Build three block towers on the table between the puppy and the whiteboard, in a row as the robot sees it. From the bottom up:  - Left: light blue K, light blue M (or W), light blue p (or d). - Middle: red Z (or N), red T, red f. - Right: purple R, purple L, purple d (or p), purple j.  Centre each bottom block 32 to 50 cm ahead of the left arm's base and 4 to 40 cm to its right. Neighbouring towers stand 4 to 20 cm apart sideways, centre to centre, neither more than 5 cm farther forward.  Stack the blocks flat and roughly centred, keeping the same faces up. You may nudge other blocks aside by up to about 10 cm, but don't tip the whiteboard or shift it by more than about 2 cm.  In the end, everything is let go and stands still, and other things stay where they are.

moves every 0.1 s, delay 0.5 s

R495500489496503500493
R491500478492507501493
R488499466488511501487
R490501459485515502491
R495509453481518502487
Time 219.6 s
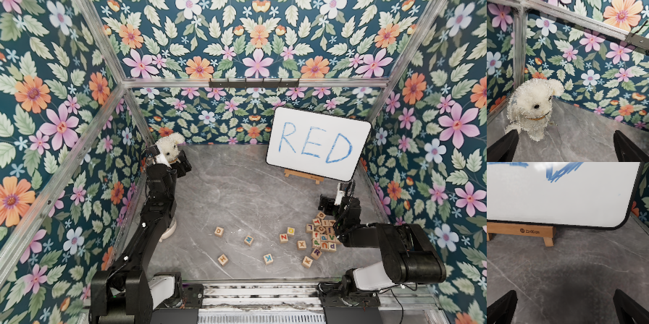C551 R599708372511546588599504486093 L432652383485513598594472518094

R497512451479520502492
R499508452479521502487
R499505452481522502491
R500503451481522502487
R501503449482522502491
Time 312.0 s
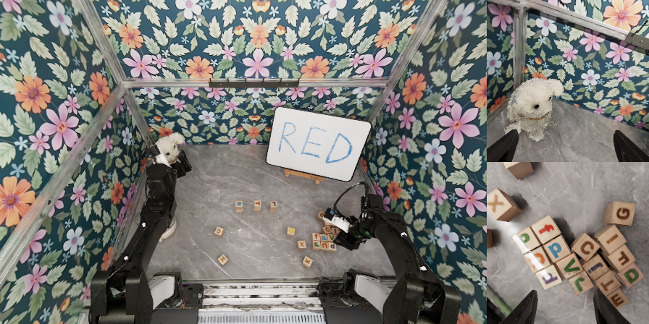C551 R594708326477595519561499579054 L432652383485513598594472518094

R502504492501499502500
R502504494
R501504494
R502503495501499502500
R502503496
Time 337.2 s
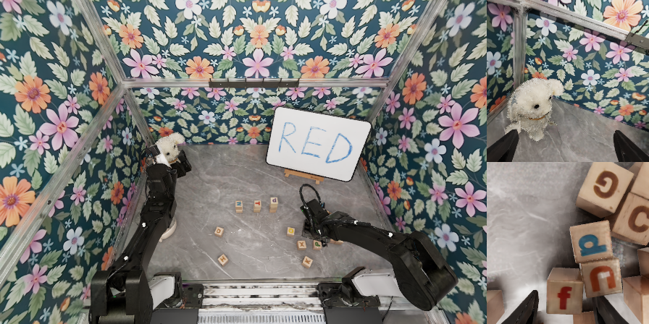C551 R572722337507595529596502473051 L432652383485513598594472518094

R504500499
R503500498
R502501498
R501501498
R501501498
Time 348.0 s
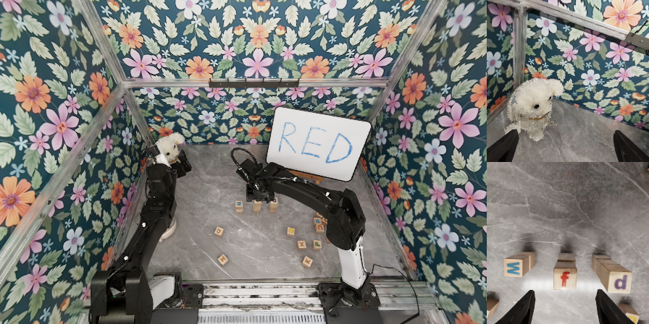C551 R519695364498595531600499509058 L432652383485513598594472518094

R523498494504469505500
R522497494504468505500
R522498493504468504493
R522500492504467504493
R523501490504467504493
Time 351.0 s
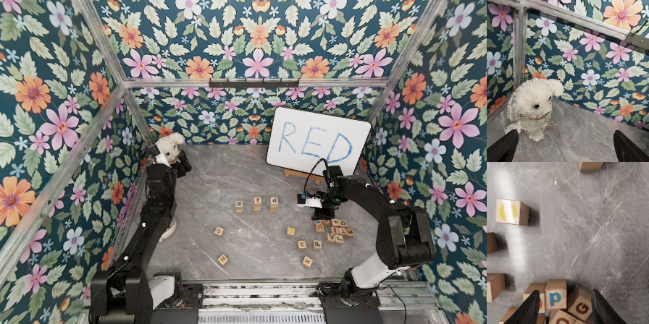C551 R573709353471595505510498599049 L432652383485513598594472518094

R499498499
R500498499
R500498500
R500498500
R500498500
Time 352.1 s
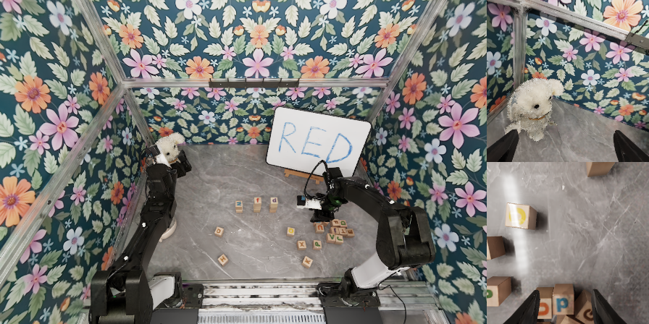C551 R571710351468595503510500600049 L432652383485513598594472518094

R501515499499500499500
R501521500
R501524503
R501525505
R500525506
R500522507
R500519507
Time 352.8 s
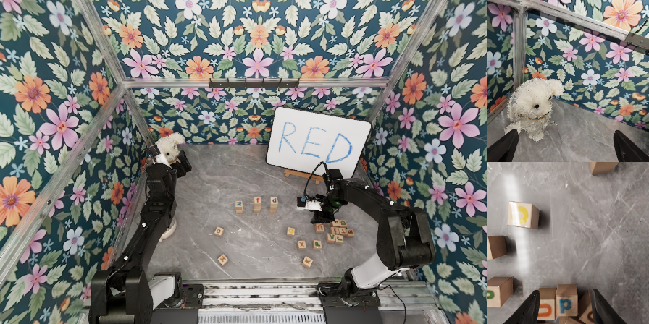C551 R572712349468595502510501600049 L432652383485513598594472518094

R506514506
R511510505
R514508504
R515508502
R512507500
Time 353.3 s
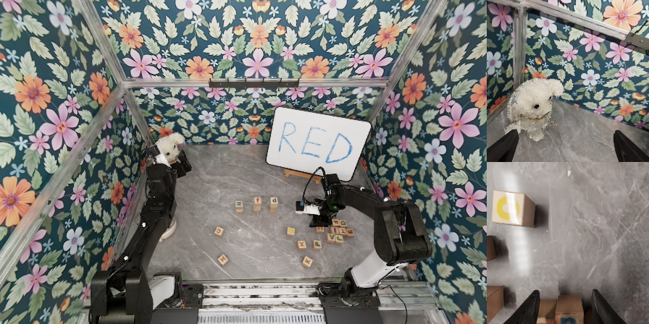C551 R572719349468595501510502600049 L432652383485513598594472518094

R508507499
R507507498
R508507498
R510507498
R510506497
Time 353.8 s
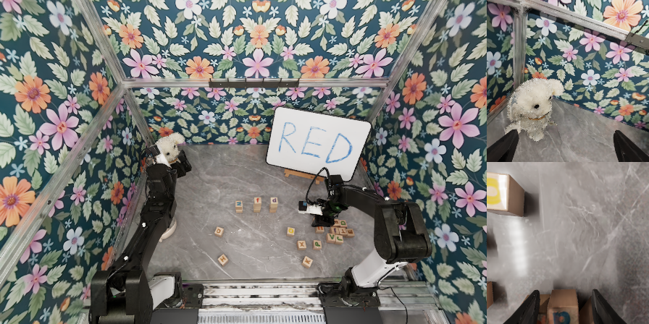C551 R576720350468595504512500599049 L432652383485513598594472518094

R507506497
R504506497497499500500
R502506497
R501506497
R501506498
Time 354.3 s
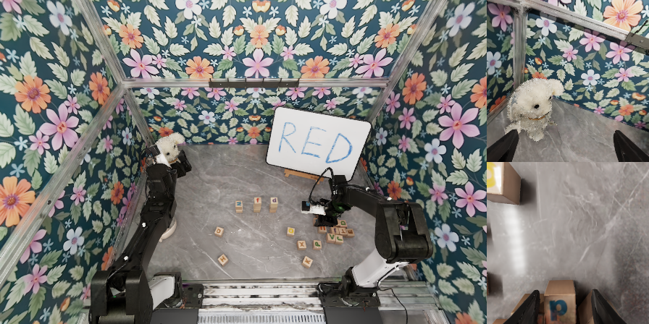C551 R578720350468595505511499599049 L432652383485513598594472518094

R501506498
R501505498
R501503499
hold
hold
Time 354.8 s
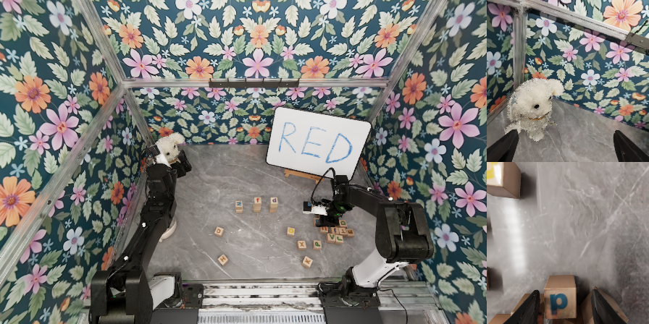C551 R580721350468595504511499599049 L432652383485513598594472518094

hold
R500500501500500500468
R500500501500500500468
R500500501501500500482
R500500501501500500489
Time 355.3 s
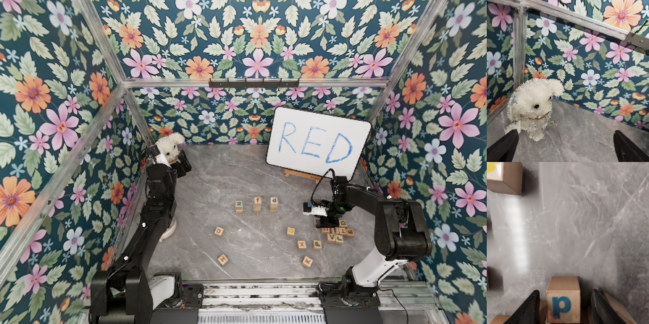C551 R580722349468595502510501599049 L432652383485513598594472518094

R500500501501500500489
R500500501501500500489
R500490501
R500480501
R500466501
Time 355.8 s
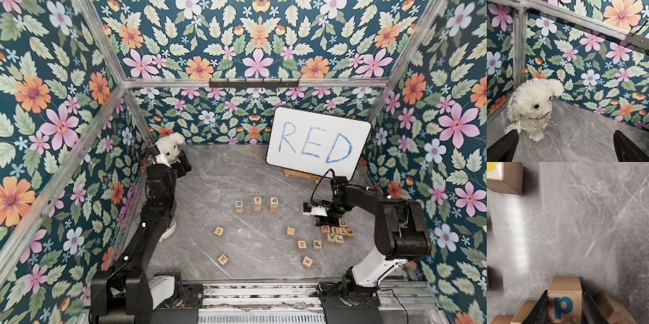C551 R580722349468595502510502599029 L432652383485513598594472518094

R499453502
R495446503
R491446499
R482453497
R473459496498499500490
R464468498
R460474500
R458481503499501500490
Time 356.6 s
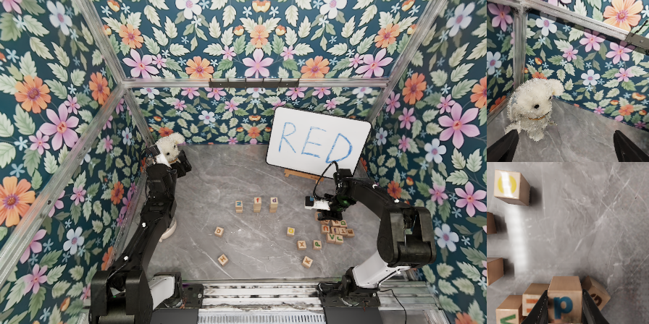C551 R580710351468595504510499599029 L432652383485513598594472518094

R457487506
R458492509499503499490
R458494511499503498490
R458493513500503498490
R457492515502503498490
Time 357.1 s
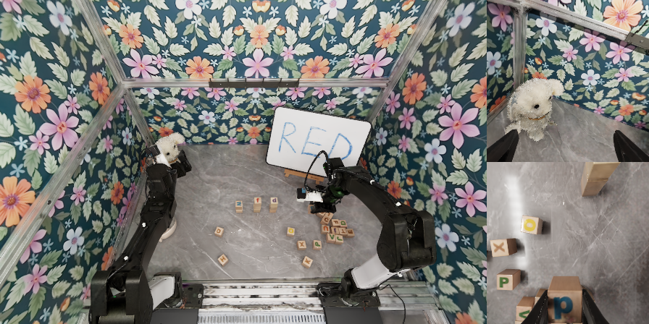C551 R567698352467594502506500600029 L432652383485513598594472518094

R458492514502503499490
R458493514502503499490
R457493514502503499490
R456493514502503499490
R456492513502502499490
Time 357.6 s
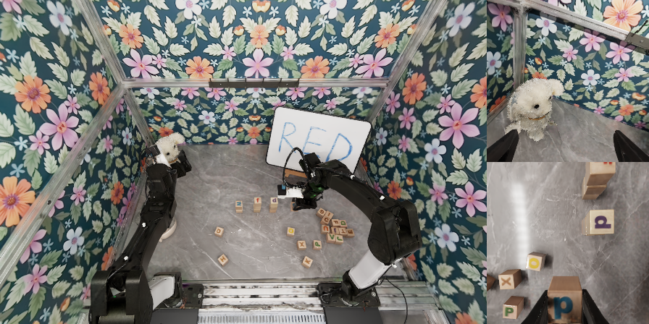C551 R548695354467594498502503600029 L432652383485513598594472518094

R457492512502502498490
R457493512502502498490
R457494511502502498490
R458496510
R458497510501502498490
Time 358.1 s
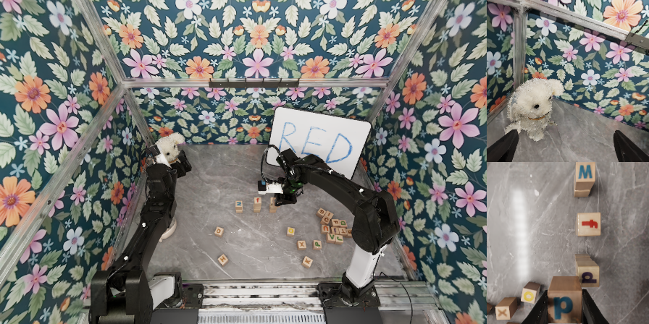C551 R531694358467594498501502600029 L432652383485513598594472518094

R473498507501502498490
R476502506
R480506504501502498490
R476506506
R480505505
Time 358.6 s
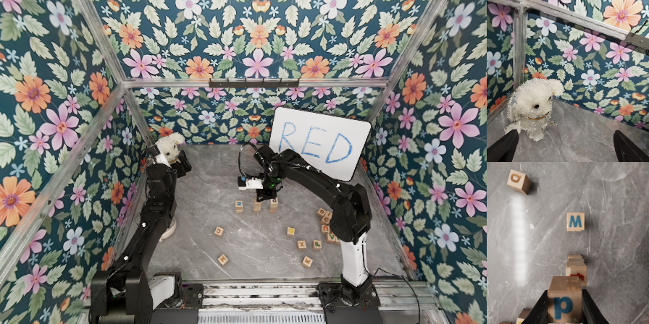C551 R513693362467594498499502600029 L432652383485513598594472518094

R486507504
R491507504
R491508505
R490510505
R490511505
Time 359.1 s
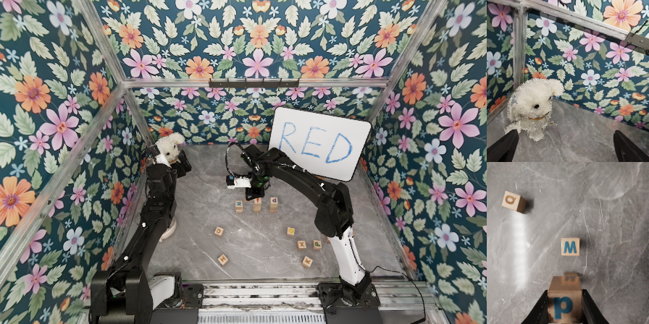C551 R504695364468595497499503600029 L432652383485513598594472518094

R490511504
R491512503
R491513503
R493511503
R494509503
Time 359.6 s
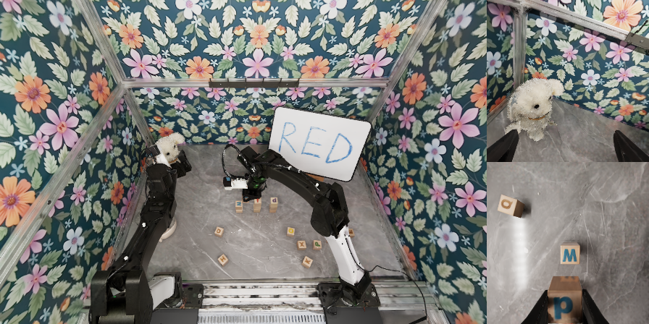C551 R501698364468595497500503600029 L432652383485513598594472518094

R495506502
R495505502
R496505502
R496505502
R496505501
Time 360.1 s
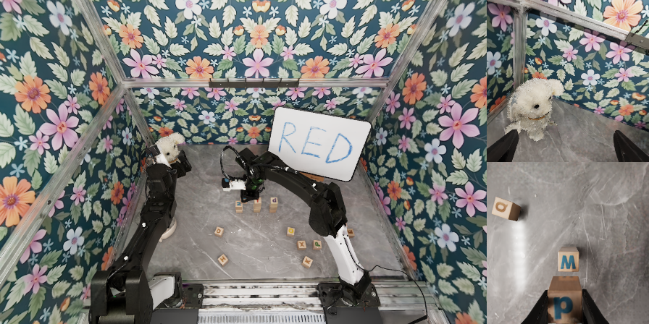C551 R500700364468595497500503600029 L432652383485513598594472518094

R498504501
R499502501
hold
hold
hold
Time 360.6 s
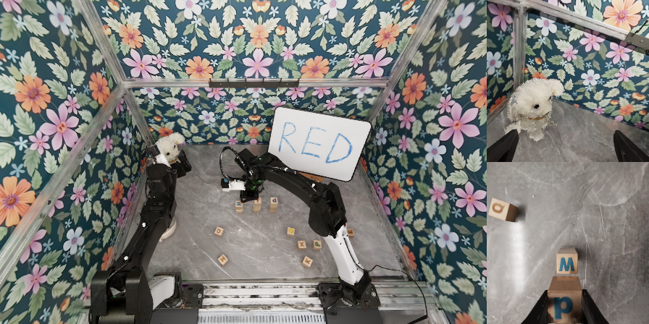C551 R499701365468595499500502600029 L432652383485513598594472518094

hold
R494501500
R490502500
R488502500
R489501500
R492499500
R493499502
R494498503502500502490
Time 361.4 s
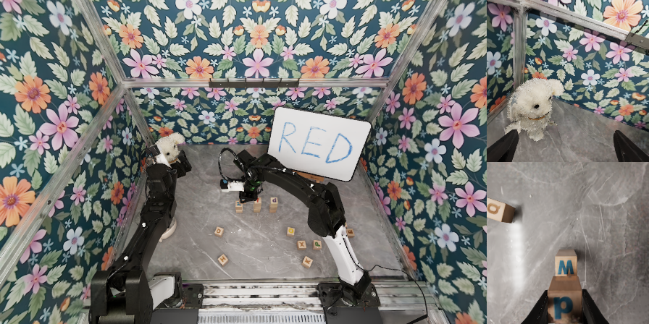C551 R498703365469595499501501600029 L432652383485513598594472518094

R495501503
R496502502
R497504501
R498503500
hold
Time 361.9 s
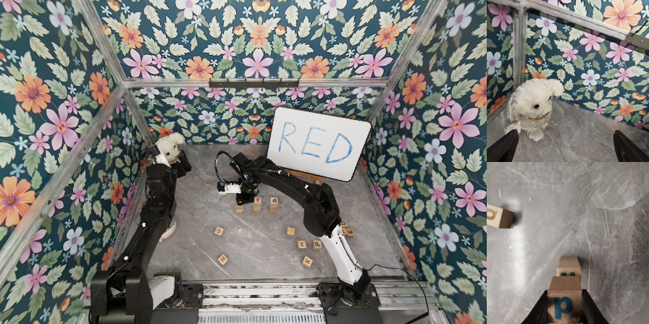C551 R496705364470595498501502600029 L432652383485513598594472518094

R498499500
hold
hold
R500499499500499500531
R500499499500499500531
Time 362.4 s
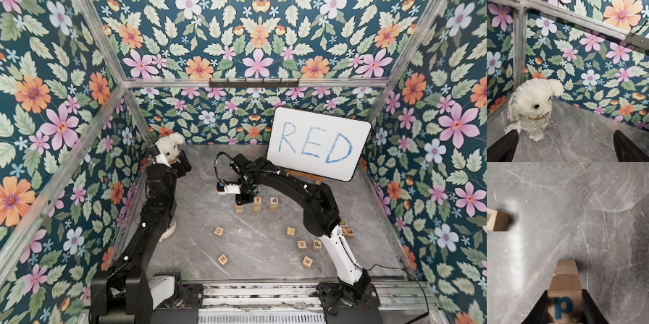C551 R495707365469595500501501600029 L432652383485513598594472518094

R500499499500499500521
hold
hold
hold
R501490499
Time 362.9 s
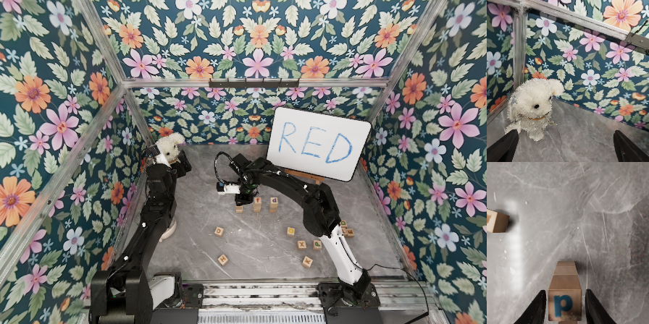C551 R494707365468595500501500600058 L432652383485513598594472518094

R501481499
R501467500
R500456501
R512462496
R526474489497498498500
R541490483496498497500
R545487483498497500500
R546480488502497504500
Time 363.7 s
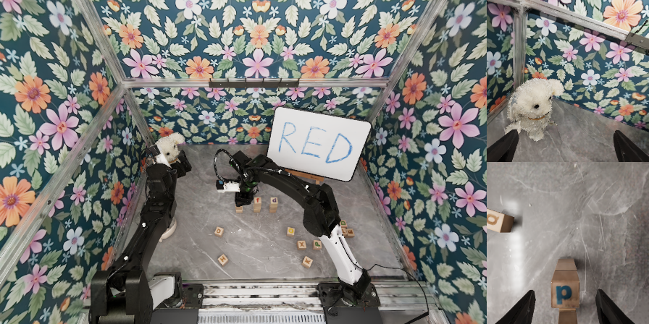C551 R494701365468595501501500600058 L432652383485513598594472518094

R539476494505497507500
R535479494505496508500
R534484493504495507500
R535487492504495506500
R536488492504495506500
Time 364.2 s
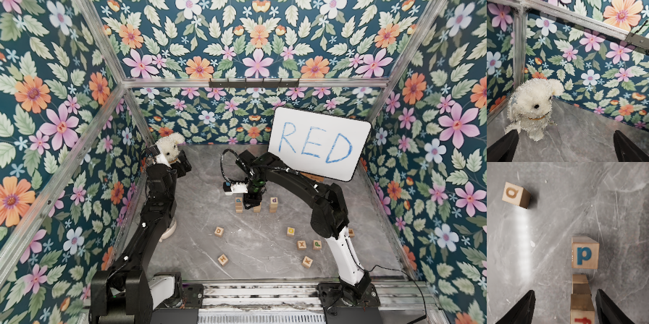C551 R508699359475597494499506600058 L432652383485513598594472518094

R537488491504495506500
R537488490504495506500
R537488490503495506495
R537489489503495505495
R537491488503495505495
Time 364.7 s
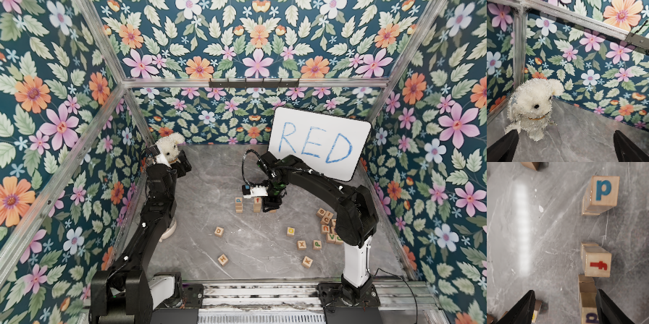C551 R523698355473596495496505600058 L432652383485513598594472518094

R538492487503494505500
R538492486502494505500
R538492487502494504500
R538493486502494504500
R538494483501494504500
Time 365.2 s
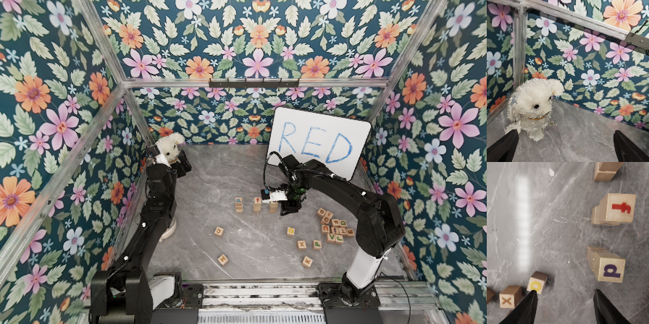C551 R539698351472596495493503600053 L432652383485513598594472518094

R539495480500494503500
R539495480500493503500
R525494483500494503500
R522495484500494503500
R520495484500495503500
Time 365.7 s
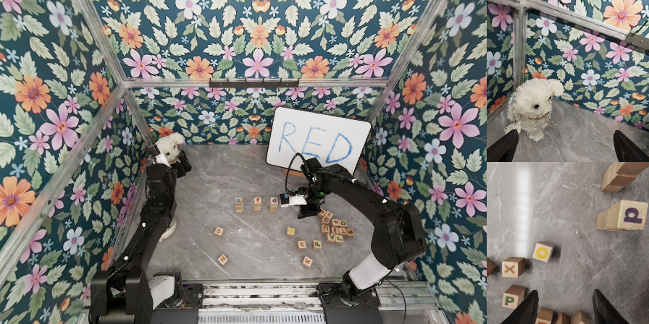C551 R558699348471596496490501599052 L432652383485513598594472518094

R521496483499495503500
R516494486499497503500
R511497487500496503500
R508499487500497503500
R508501488499498503500
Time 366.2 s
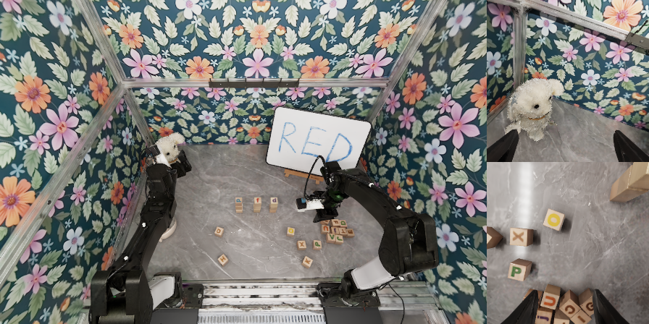C551 R570699345471596495485501599052 L432652383485513598594472518094

R507499491500499503500
R505499493501499503500
R505500493501499503500
R505500494501499503500
R504498495501499503500
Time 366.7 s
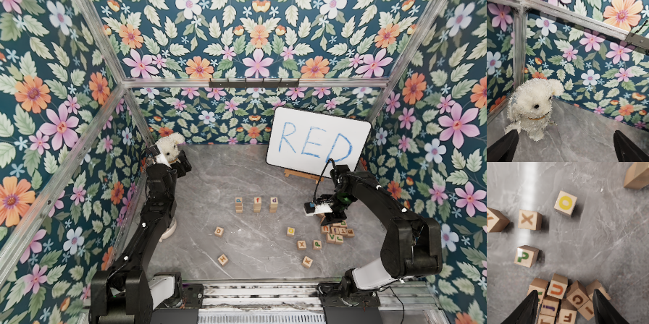C551 R577701342471595493483502598052 L432652383485513598594472518094

R502496495
R500495495
R499495495
R499495495
R499495495
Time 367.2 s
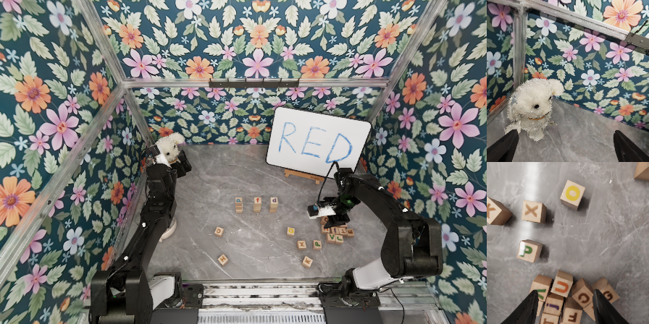C551 R579703341471595493482502598052 L432652383485513598594472518094

R498495496
R498496496
R498498496
R499499497
R500500498
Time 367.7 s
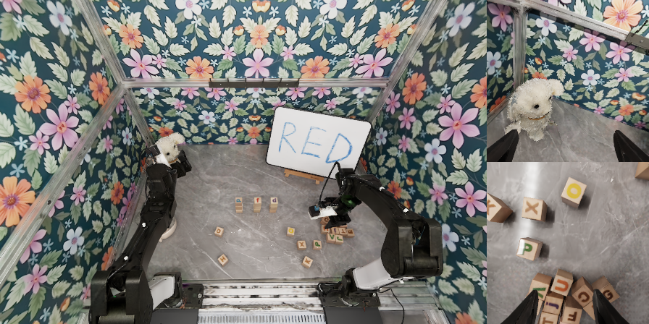C551 R580703341470595493481501598052 L432652383485513598594472518094

hold
hold
hold
hold
R501508501
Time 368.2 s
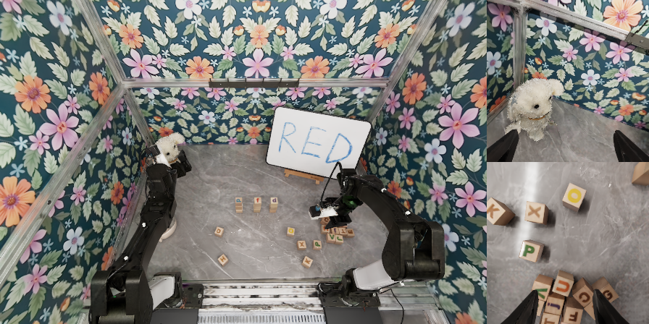C551 R579702340468595493481500598052 L432652383485513598594472518094

R501515500
R501522501
R501525504
R501527507
R501528508502501499500
R500528509
R501526510
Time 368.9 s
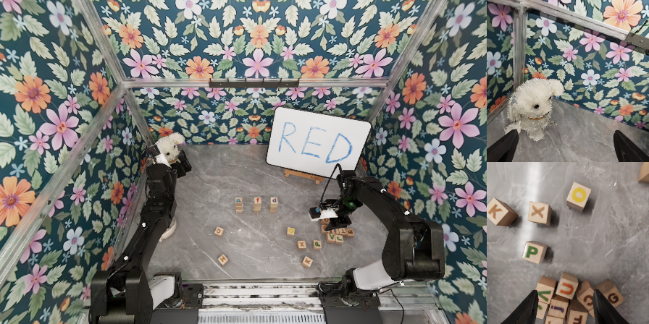C551 R579705338468594491481503598052 L432652383485513598594472518094

R501524510
R501523509
R501520508
R501519508
R505514507502502499500
